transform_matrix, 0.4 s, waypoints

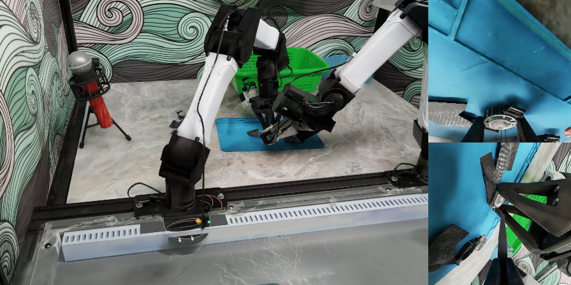R 244 -36 65, 88 -6 -47, 45 39 80, 8. L 304 3 22, -19 -10 -98, 48 -88 -1, 36. Camera -662 364 557, 84 -17 -51, -18 -98 2
right matrix: -0.136 0.449 0.883 0.244 0.920 0.388 -0.056 -0.036 -0.368 0.805 -0.466 0.065; gripper: 0.008
left matrix: 0.859 0.477 -0.188 0.304 0.467 -0.879 -0.095 0.003 -0.211 -0.006 -0.978 0.022; gripper: 0.036

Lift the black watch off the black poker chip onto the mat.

right matrix: -0.138 0.448 0.883 0.245 0.919 0.391 -0.055 -0.035 -0.370 0.804 -0.466 0.062; gripper: 0.000
left matrix: 0.858 0.477 -0.190 0.304 0.467 -0.879 -0.094 0.002 -0.212 -0.009 -0.977 0.008; gripper: 0.031
